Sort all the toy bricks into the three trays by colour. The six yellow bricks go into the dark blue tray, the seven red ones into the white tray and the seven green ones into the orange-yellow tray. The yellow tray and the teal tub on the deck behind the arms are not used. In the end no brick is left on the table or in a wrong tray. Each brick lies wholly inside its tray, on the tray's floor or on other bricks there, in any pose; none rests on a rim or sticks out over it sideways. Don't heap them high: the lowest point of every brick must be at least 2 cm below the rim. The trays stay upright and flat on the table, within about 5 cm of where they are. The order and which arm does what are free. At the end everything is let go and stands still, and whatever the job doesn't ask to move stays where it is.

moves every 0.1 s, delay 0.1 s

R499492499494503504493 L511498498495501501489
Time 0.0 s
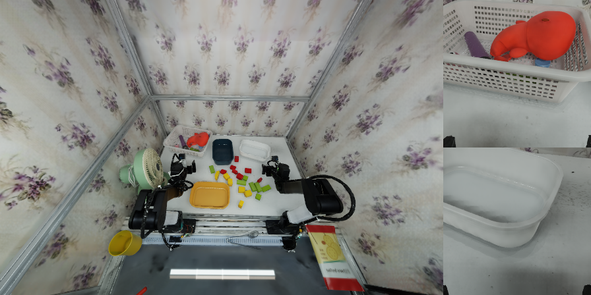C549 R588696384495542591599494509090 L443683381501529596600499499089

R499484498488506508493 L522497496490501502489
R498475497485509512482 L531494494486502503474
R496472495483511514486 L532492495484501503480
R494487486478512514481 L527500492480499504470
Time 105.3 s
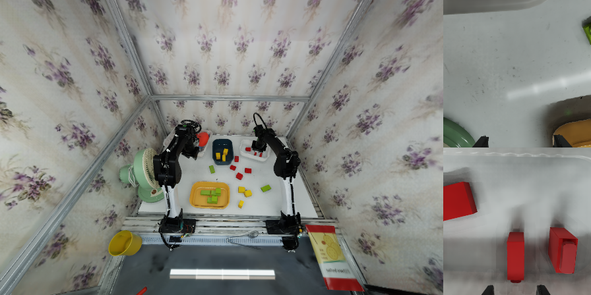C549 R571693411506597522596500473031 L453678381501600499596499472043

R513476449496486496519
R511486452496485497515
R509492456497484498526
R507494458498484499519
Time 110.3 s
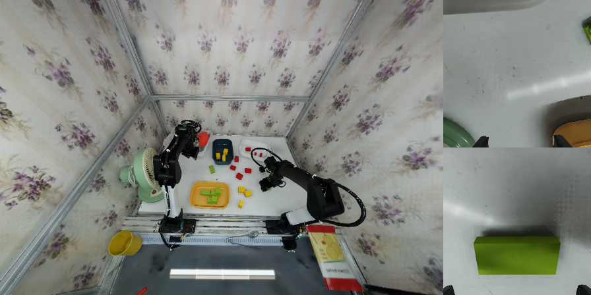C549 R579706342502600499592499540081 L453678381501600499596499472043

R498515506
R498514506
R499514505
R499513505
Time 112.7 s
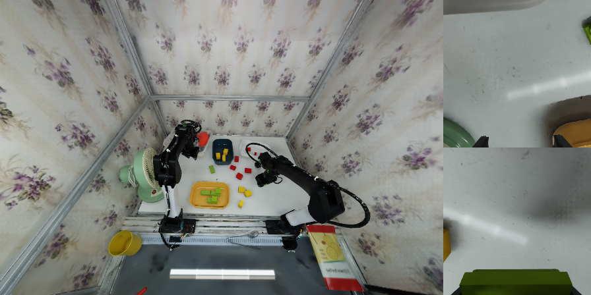C549 R566693344498600504592500539062 L453678381501600499596499472043

R461483493499511502490
R460487494499512502490
R459489495500512502490
R459490496500512503490
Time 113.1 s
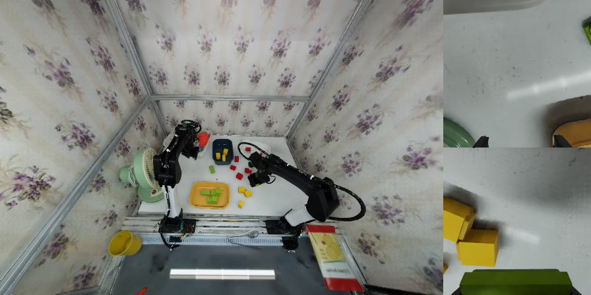C549 R551690341497600503594502533062 L453678381501600499596499472043

R458490497501512503490
R458491498501512503490
R456492498501511503490
R456492498501511503490
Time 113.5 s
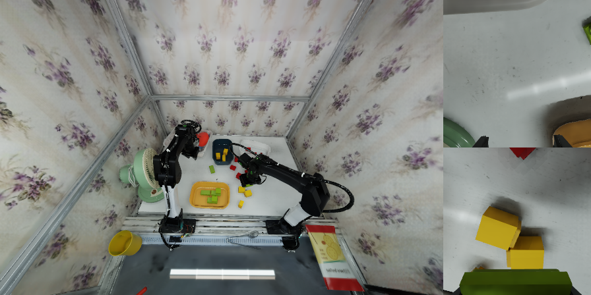C549 R539689340495600503596504527062 L453678381501600499596499472043

R456493498501511504490
R456493498502511504490
R456493498502511504490
R455492498502511504490
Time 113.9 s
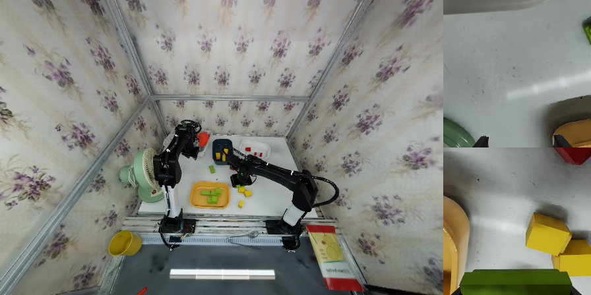C549 R526689338494600503598506521062 L453678381501600499596499472043

R454493499501511504490
R454494499501511503490
R455495498501510503490
R457496496501510503490
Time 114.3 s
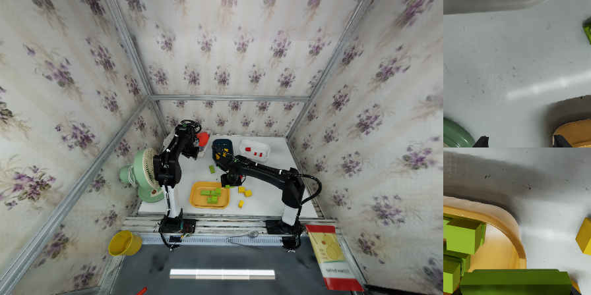C549 R510689337490599504599510514062 L453678381501600499596499472043

R458496496501509502490
R458497496501509502490
R458498497501509502490
R460501496501509501490
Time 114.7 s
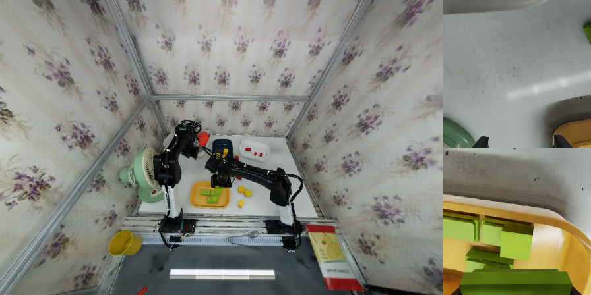C549 R496690336487599504599513508062 L453678381501600499596499472043

R460504496500509501490
R461508496500509500490
R463515497500508499490
R466520496500508498490
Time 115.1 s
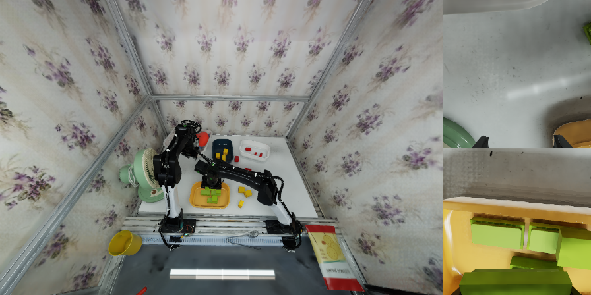C549 R482693335486599504599514502062 L453678381501600499596499472043

R476526497500506497490
R484531498501506497490
R494526500501504498490
R496520502502504499490
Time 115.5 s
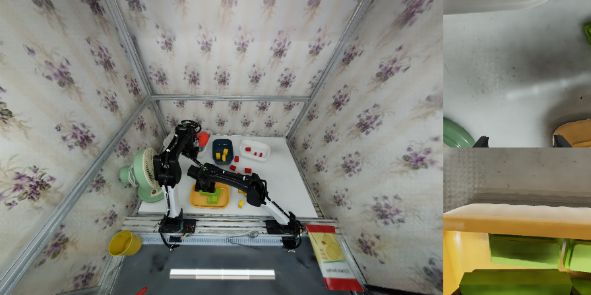C549 R475703333489599502599511498062 L453678381501600499596499472043

R497514503503503500514
R496509503503502501513
R498482503504501502511
R500454504505501504500
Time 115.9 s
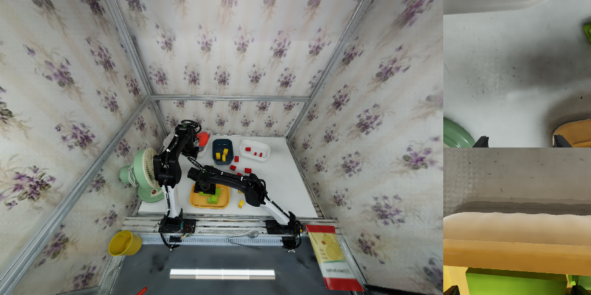C549 R475705333489599502599511497074 L453678381501600499596499472043

R512443503506499504500
R525442503507498503500
R540452501507496501500
R545461502508495500500
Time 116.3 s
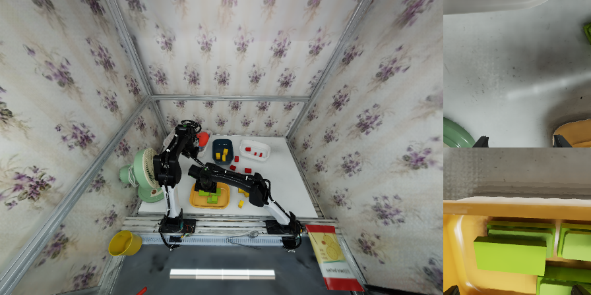C549 R483694330489599503599511500074 L453678381501600499596499472043

R545473506509495501492
R542480511510495502492
R539485512511494502489
R536485512512493503493
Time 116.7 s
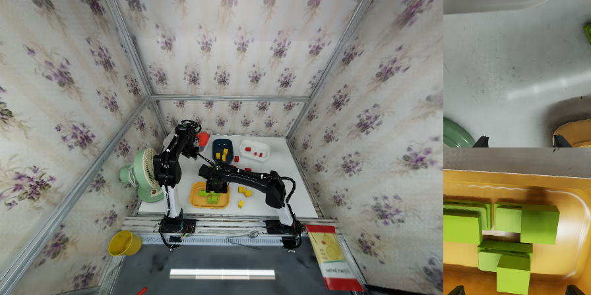C549 R499692329492600505600508505062 L453678381501600499596499472043

R536486511512493503494
R537487512512493503500
R537488512512493503500
R537490512512493502500
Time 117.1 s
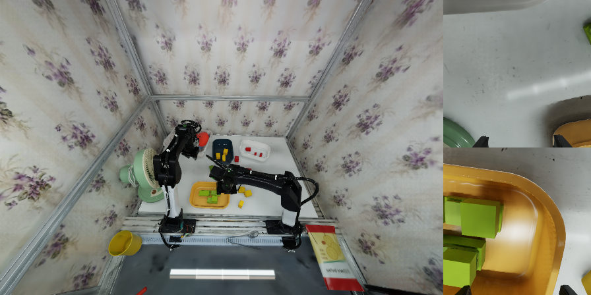C549 R511692329492599509599507512058 L453678381501600499596499472043

R537491512512493502500
R538492512512493501500
R538493511511493501500
R539493511511493501500
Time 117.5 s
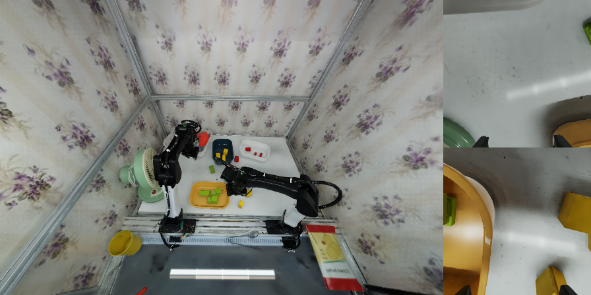C549 R525693328493599513598505518058 L453678381501600499596499472043

R539496510510493500500
R537497510510493499500
R524496510509495499500
R521496510508495499500
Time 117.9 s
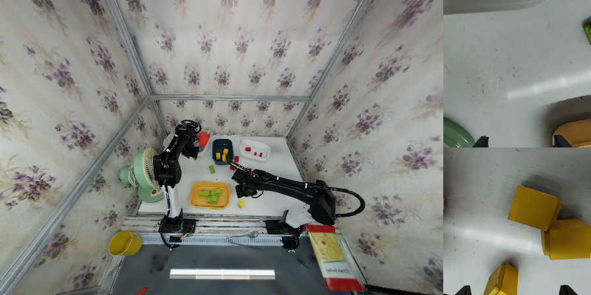C549 R538694328494598517597502524058 L453678381501600499596499472043

R520496510507496500500
R522497509507497500500
R519496508507497500500
R514496508507497500500
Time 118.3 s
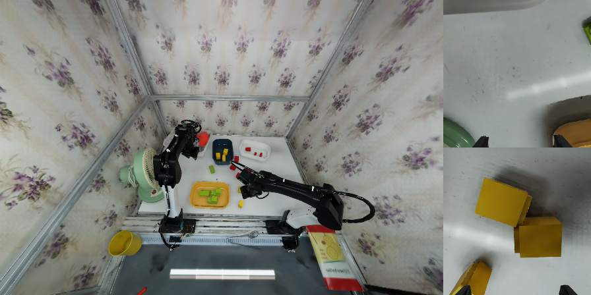C549 R544695328494598518596500527058 L453678381501600499596499472043

R511496508506498500500
R507498509506499500500
R503499510506499500500
R501500510506500500500
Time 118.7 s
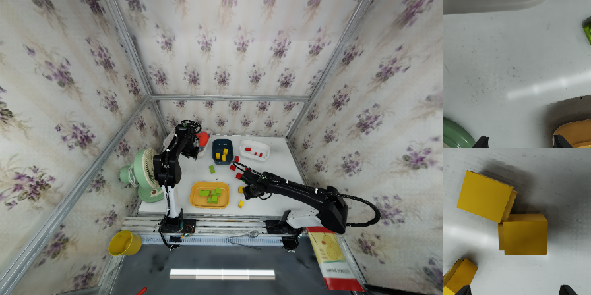C549 R547697328495598518596499529058 L453678381501600499596499472043

R500501511505500501500
R500503511505501500500
R501502510504501500500
R501500509504500500500
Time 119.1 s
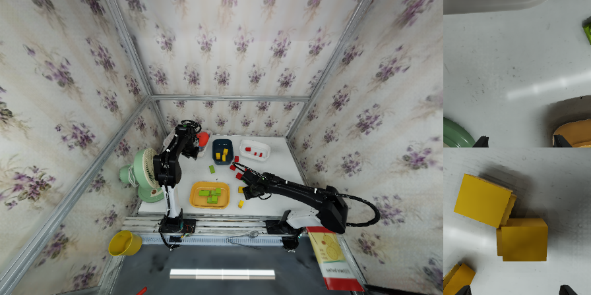C549 R546698329494598519595500530058 L453678381501600499596499472043

R501499508504500500500
R501498507504501500500
R501498507504501500500
R501497507504501500500
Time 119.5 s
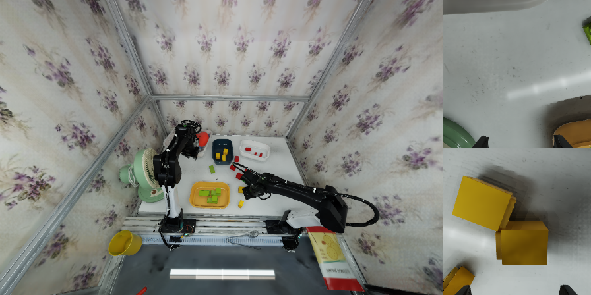C549 R546699329494598520595500530058 L453678381501600499596499472043

R501497506504501500500
R501498504
R501498503
R500498502
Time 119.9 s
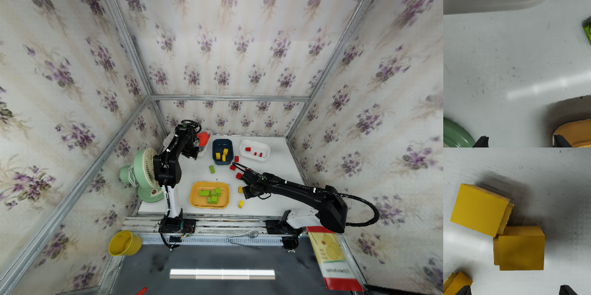C549 R547699331495597522596498529058 L453678381501600499596499472043

R500497501
R500498500
R500498500
hold
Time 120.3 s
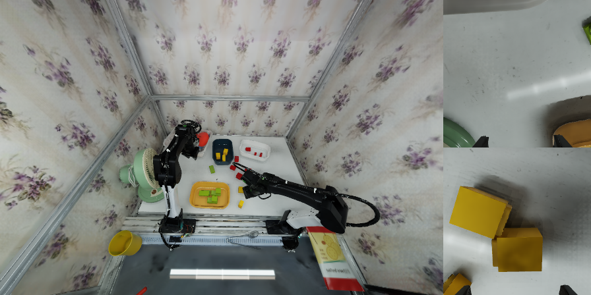C549 R547698331495597523596498529058 L453678381501600499596499472043

hold
hold
R499509502
R498516504
R498521505
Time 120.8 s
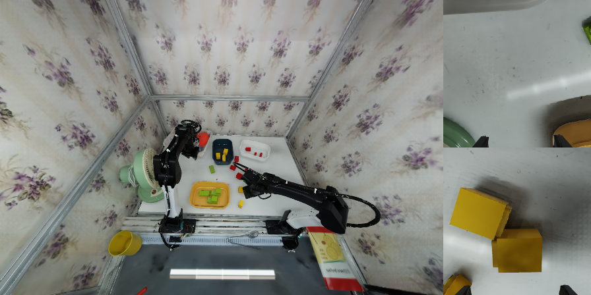C549 R547699331494597524596499529058 L453678381501600499596499472043

R496520506
R495518505
R495515505
R496513504
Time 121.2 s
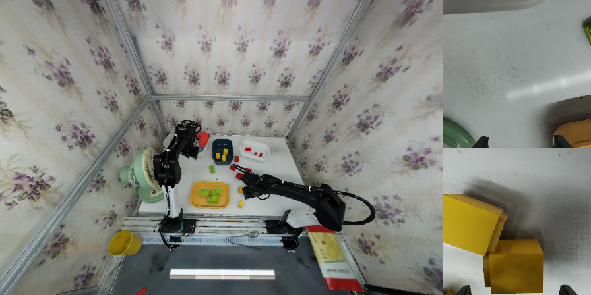C549 R547704333495597524596498528058 L453678381501600499596499472043

R497513503
R497510502
R497511501
R497512501
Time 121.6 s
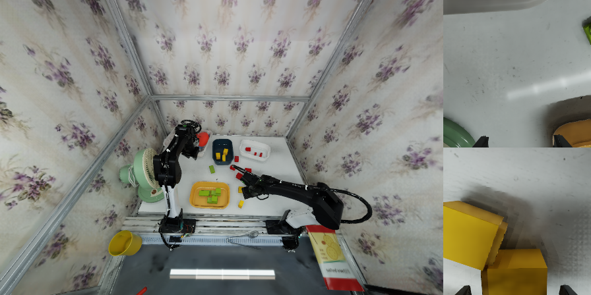C549 R546707334494597524596499528058 L453678381501600499596499472043

R498511500
R499509500
R499506500
R499506499
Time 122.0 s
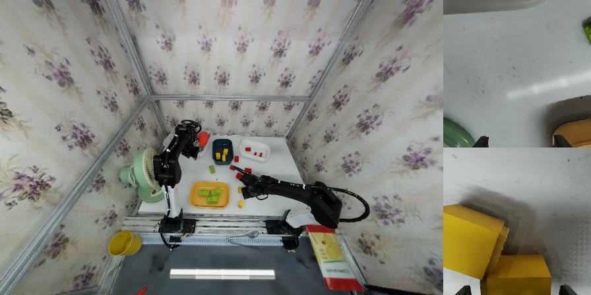C549 R546708334494597525596499528058 L453678381501600499596499472043

R499506498
R500506498
R500505498
R499503498
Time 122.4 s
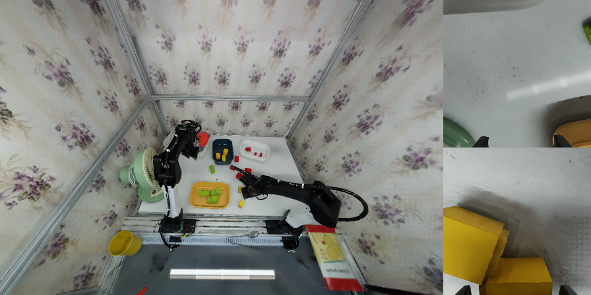C549 R546709334495597524596498529058 L453678381501600499596499472043

hold
hold
hold
hold
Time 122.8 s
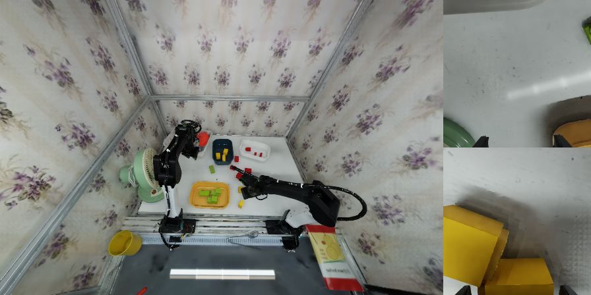C549 R546709334495597523596498529058 L453678381501600499596499472043

R499498500500499500460
R499497500501499501460
R499475501502499502460
R498453501504500504460
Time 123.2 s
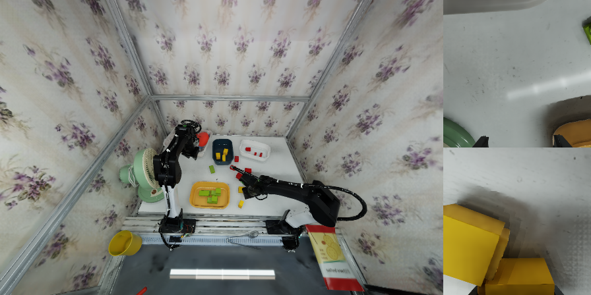C549 R546708333495597523596498530042 L453678381501600499596499472043

R497431504506500505460
R495419506508500507490
R494441515506500504490
R494467521504500501490
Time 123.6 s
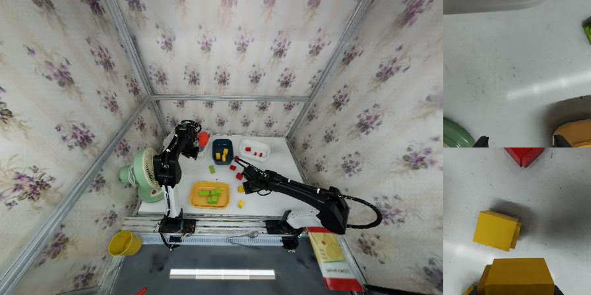C549 R542687338485594531595505530042 L453678381501600499596499472043

R490488529504500499490
R486494535504501500490
R479491541507500503490
R475486546509500506490
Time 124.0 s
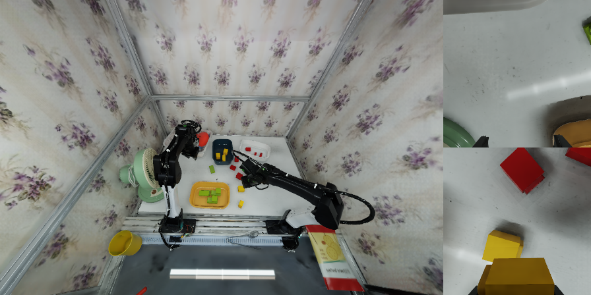C549 R540688345488595530596502529042 L453678381501600499596499472043

R473484547510500507490
R472484547510500507490
R471485547510500507490
R472485547510500507490
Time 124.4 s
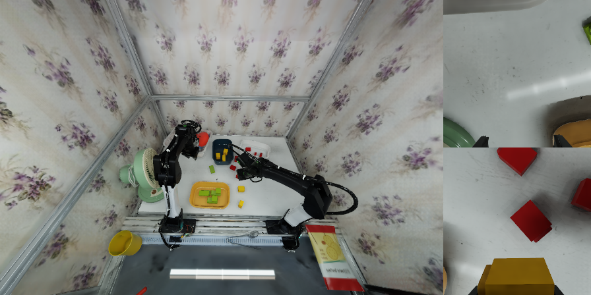C549 R533687358485592536595504530042 L453678381501600499596499472043

R472485547511500507490
R472485547511500507490
R472484548511500507490
R472484549510500508490
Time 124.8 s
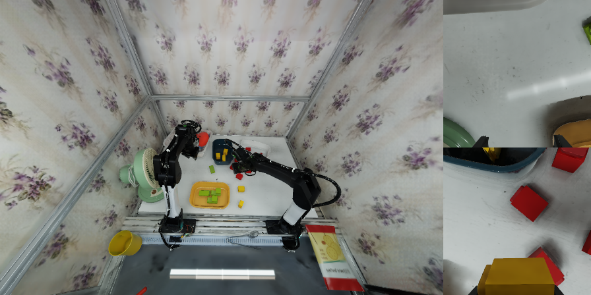C549 R525687370481589542595506530042 L453678381501600499596499472043

R473484549510500508490
R473484548510500508490
R473484547510500507490
R472484546510500507490
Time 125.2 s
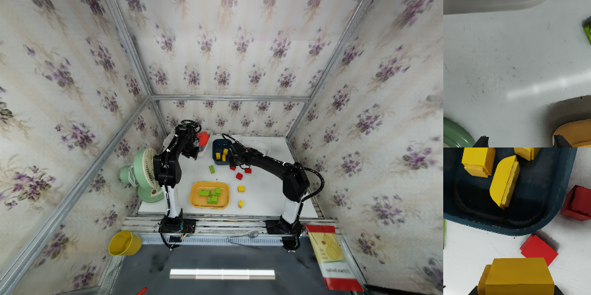C549 R519686383477585547595508530042 L453678381501600499596499472043

R473484546510500507490
R474484546510500507490
R474485547509500507490
R474486547509500507490
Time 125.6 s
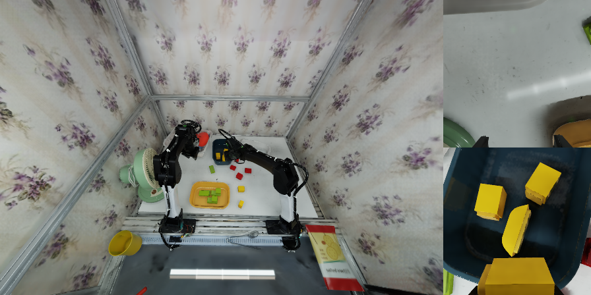C549 R511685396474581552594510531042 L453678381501600499596499472043

R474489546509500507490
R475491545509500507490
R475494544508500507490
R475496544508500506490
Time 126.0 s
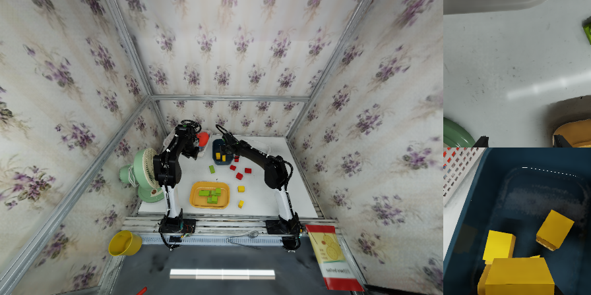C549 R503686411470576558594513532042 L453678381501600499596499472043

R477503542507500506490
R480511539506500505490
R484520533505500504490
R485525530504500503490
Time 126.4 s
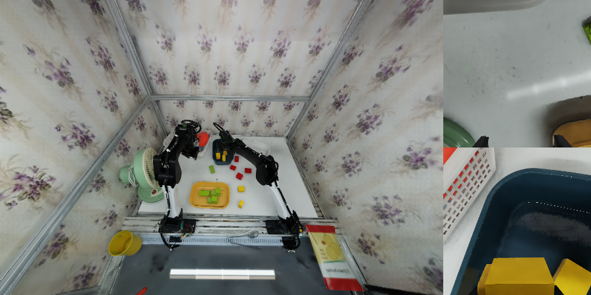C549 R498692421468573560594514532042 L453678381501600499596499472043

R489528522504500503490
R491526518504500503490
R494519512504500503490
R495514511504500504490
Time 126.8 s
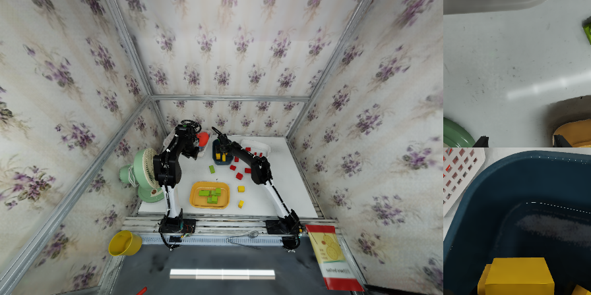C549 R496704424468573560594514533042 L453678381501600499596499472043

R497510509504500503514
R498507508503501503513
R498480508505501504512
R500457506505501504500
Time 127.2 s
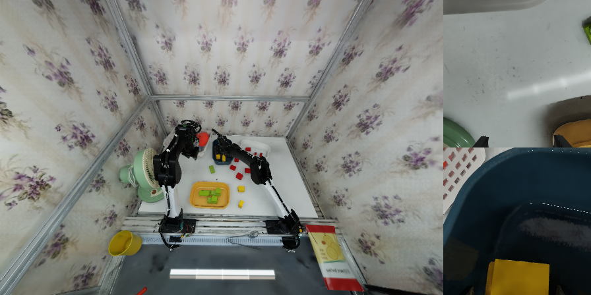C549 R495705425467572561593515533054 L453678381501600499596499472043

R507448496504497501500
R514438487503493497500
R521438479502489495500
R525443474502486493500
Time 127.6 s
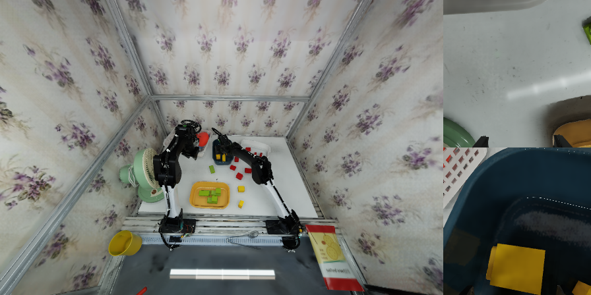C549 R499696420467575558591510539054 L453678381501600499596499472043

R527458471501484492500
R528473469499483490500
R527482468498481490494
R526484467497480490494
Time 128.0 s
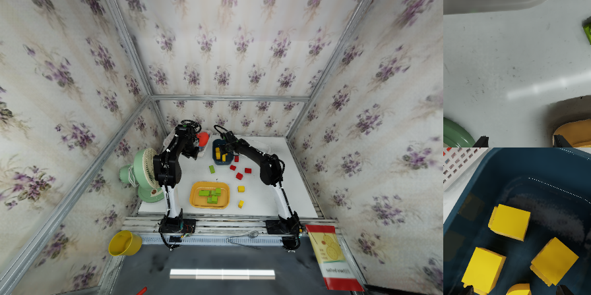C549 R507692411468580550586503551051 L453678381501600499596499472043

R525481467498479491495
R525478467498478492500
R525477466498477493500
R526479466498477493500
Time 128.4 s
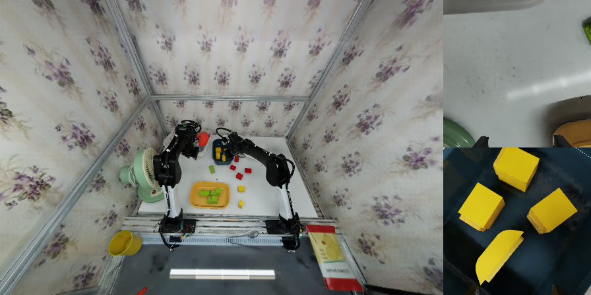C549 R515692401468587538574498568047 L453678381501600499596499472043

R526485465497477494500
R526491464496477494500
R524496465496478495500
R522497467496480496500
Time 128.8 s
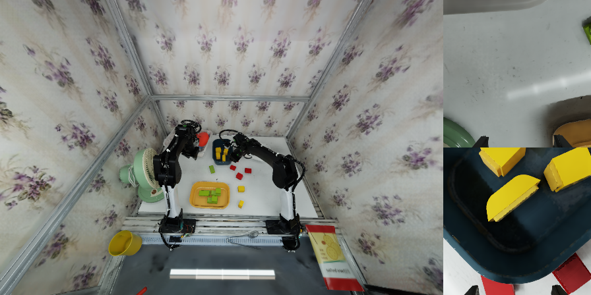C549 R524693391469591526558497582047 L453678381501600499596499472043

R515495475498485498500
R511494481499488500500
R508494485500490501500
R506493489500492502500
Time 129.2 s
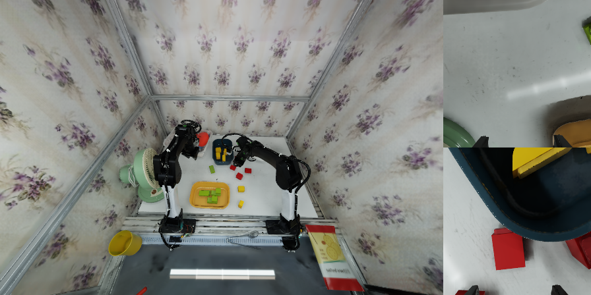C549 R529697384470594517546498589047 L453678381501600499596499472043

R503493493500494502500
R500493496501495503500
R499494497500496503500
R498496498500497502500
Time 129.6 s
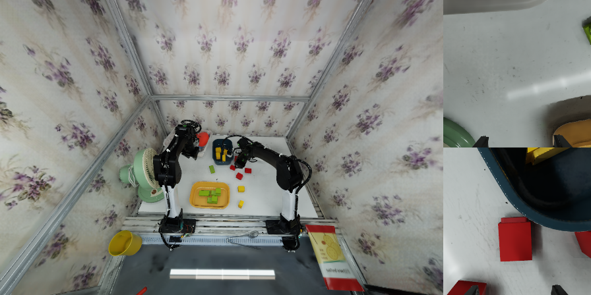C549 R530699382470594514541499591047 L453678381501600499596499472043

R497496500501498503500
R497497501
R496500501
R495502501
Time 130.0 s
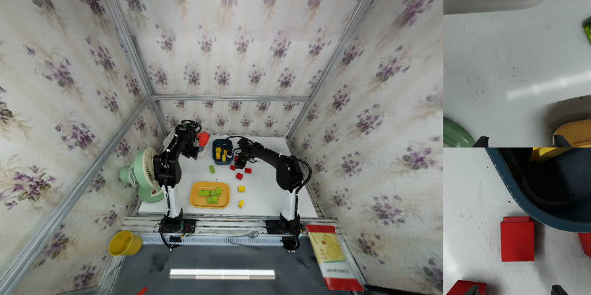C549 R530699382469594515540499592047 L453678381501600499596499472043

R496501500
R496500500
R497499499
R497499499
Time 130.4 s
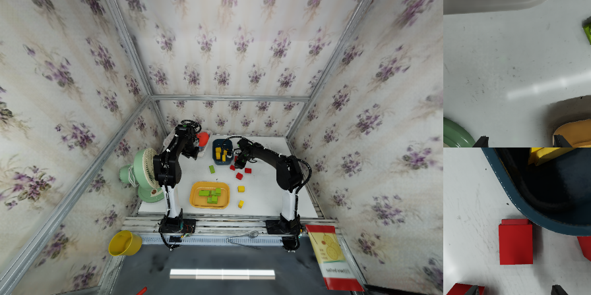C549 R529699383469594516540498592047 L453678381501600499596499472043

R497499499
R497499499
R497499499
R498499499
